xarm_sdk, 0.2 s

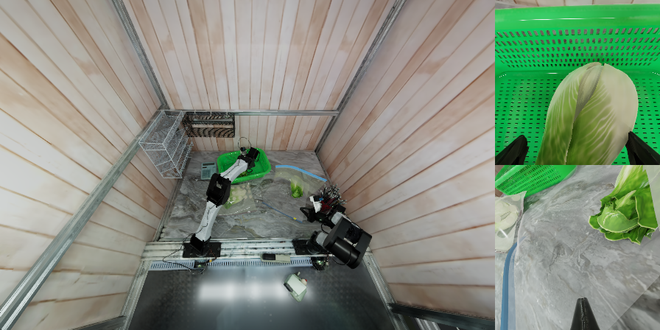R 198 -286 51, 62 63 -47, 41 -77 -48, 0. L 537 74 92, 64 19 -75, 26 -97 -3, 87. Camera -128 64 886, 63 -2 -77, -2 -100 0
right.set_servo_cartesian([198.2, -285.5, 50.8, -134.3, -47.4, -9.0])
right.set_gripper_position(0)
left.set_servo_cartesian([537.2, 74.2, 92.3, -177.7, -41.5, 13.3])
left.set_gripper_position(795)

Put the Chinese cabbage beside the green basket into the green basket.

right.set_servo_cartesian([190.6, -282.4, 42.4, -134.3, -43.9, -9.1])
left.set_servo_cartesian([537.8, 73.2, 95.7, -178.3, -41.9, 13.6])
left.set_gripper_position(800)
